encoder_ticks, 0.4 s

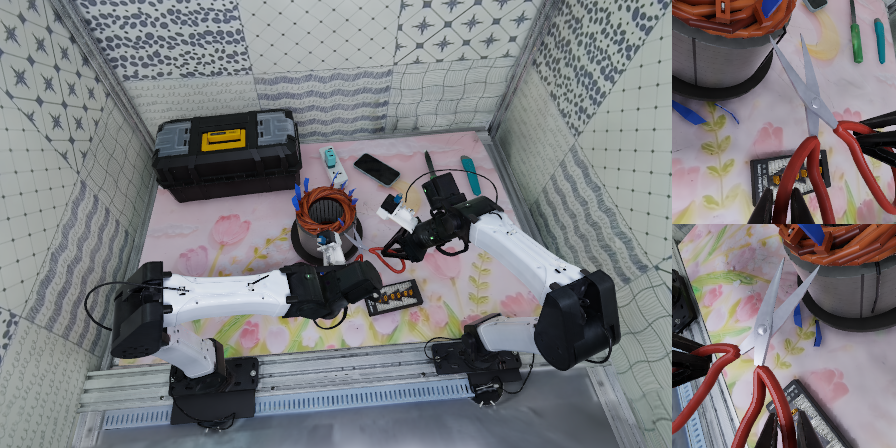R joints 18 70 51 -48 -41 -23, 215 -115 171, 7 72 -69, 78 -47 -42, 10. L joints -80 84 60 -32 -36 -78, 167 -32 169, 63 -34 -70, 3 -89 46, 10. Camera -192 20 930, 54 -2 -84, -7 -100 -2
2249,2842,2633,1504,1583,1787,10,1143,3006,2733,1684,1643,1155,10

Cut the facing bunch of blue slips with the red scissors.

2262,2892,2663,1527,1575,1803,0,1184,2982,2719,1685,1671,1188,0
